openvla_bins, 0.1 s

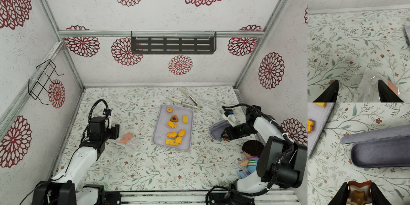R 392 176 892, -33 38 86, 91 -11 40, 37. L -221 125 879, 10 -23 97, 99 9 -8, 62. Camera 877, 0 -65 -76

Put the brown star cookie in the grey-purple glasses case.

126 125 137 128 127 126 87 128 128 128 128 128 128 167
